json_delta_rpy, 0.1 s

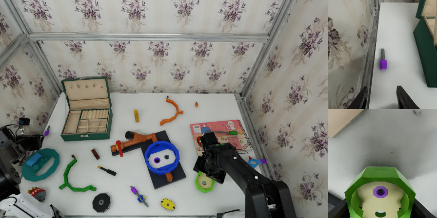R 213 -269 41, 8 -3 -100, -46 -89 -1, 77. L 382 534 68, 78 8 -62, 8 -100 -3, 42. Camera -113 -62 867, 65 -1 -76, 0 -100 2

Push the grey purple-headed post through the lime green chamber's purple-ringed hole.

{"right": {"grip": 0.41}, "left": {"position": {"x": 1.0, "y": 0.2, "z": -3.2}, "rotation": {"roll": -0.2, "pitch": 0.5, "yaw": 0.0}}}
